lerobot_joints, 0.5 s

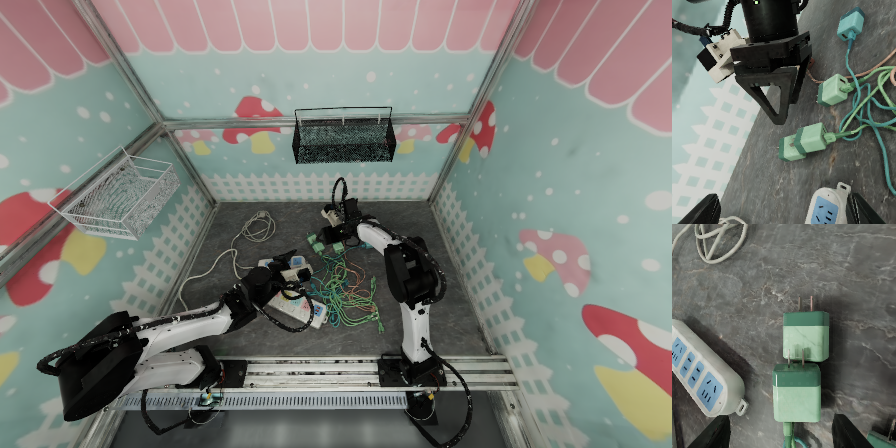R joints 22 120 90 -25 -34 1, 449 -28 93, 24 69 -69, 58 -67 -47, 57. L joints -45 77 27 34 -12 51, 306 56 150, 82 -50 -28, -50 -37 -78, 69. Camera -58 -76 795, 63 0 -77, -1 -100 0
{"right_j1.pos": 21.7, "right_j2.pos": 120.5, "right_j3.pos": 90.2, "right_j4.pos": -24.7, "right_j5.pos": -33.8, "right_j6.pos": 1.5, "right_grip.pos": 61, "left_j1.pos": -44.7, "left_j2.pos": 77.3, "left_j3.pos": 26.6, "left_j4.pos": 34.1, "left_j5.pos": -12.0, "left_j6.pos": 51.3, "left_grip.pos": 74}

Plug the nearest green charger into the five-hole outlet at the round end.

{"right_j1.pos": 22.1, "right_j2.pos": 121.5, "right_j3.pos": 90.2, "right_j4.pos": -26.0, "right_j5.pos": -31.5, "right_j6.pos": -1.4, "right_grip.pos": 62, "left_j1.pos": -44.7, "left_j2.pos": 76.6, "left_j3.pos": 26.9, "left_j4.pos": 33.3, "left_j5.pos": -12.8, "left_j6.pos": 51.5, "left_grip.pos": 75}
